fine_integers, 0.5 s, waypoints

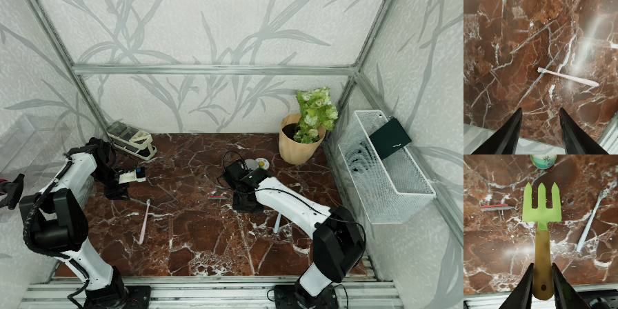R 262 -121 128, 22 -2 -98, -9 -100 0, 26. L 336 337 117, 6 -20 -98, -95 -31 0, 56. Camera -115 -59 887, 64 -1 -77, -1 -100 0
26187,-12079,12775,31062,-1437,3408,2557,33580,33712,11741,24300,-17733,2545,5620

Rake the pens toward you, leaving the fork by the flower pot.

26016,-14361,12466,30873,-2531,3942,0,33587,33712,11763,24310,-17747,2569,5660
